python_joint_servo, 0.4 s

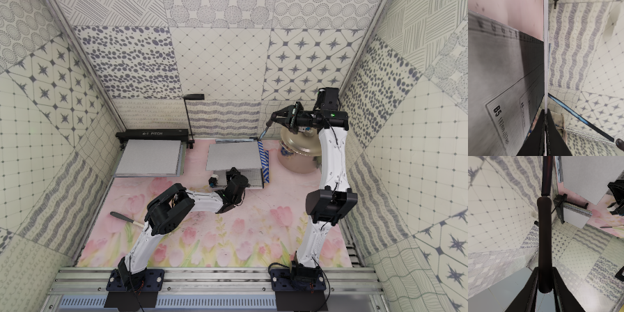R joints -7 115 138 -64 -59 109, 474 -219 402, 50 80 -34, -80 28 -53, 22. L joints -53 131 81 30 -52 -109, 444 -62 98, 97 2 -23, 23 7 97, 3. Camera -121 -52 888, 64 -1 -77, 0 -100 1
right.servo_j([-0.128, 2.004, 2.417, -1.112, -1.025, 1.909])
right.gripper.move(0.022)
left.servo_j([-0.928, 2.289, 1.407, 0.532, -0.916, -1.908])
left.gripper.move(0.003)

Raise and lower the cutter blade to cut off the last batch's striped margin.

right.servo_j([-0.128, 2.005, 2.417, -1.106, -1.025, 1.908])
right.gripper.move(0.017)
left.servo_j([-0.914, 2.333, 1.471, 0.417, -0.887, -1.938])
left.gripper.move(0.000)
